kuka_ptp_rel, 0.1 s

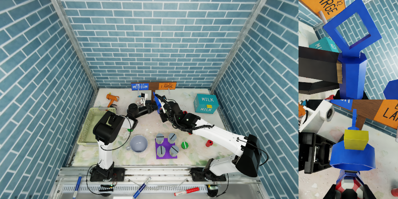R joints 49 83 68 -23 24 7, 325 -33 244, 78 28 -56, 43 -89 15, 36. L joints -26 113 50 73 42 -70, 390 -7 209, 38 -92 12, -45 -7 89, 23. Camera -128 61 883, 64 -1 -77, 0 -100 1

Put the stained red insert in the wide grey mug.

R: PTP_REL {A1 0.22, A2 -0.11, A3 0.50, A4 -0.78, A5 0.35, A6 0.26}
R: GRIP(0.0)
L: GRIP(0.0)
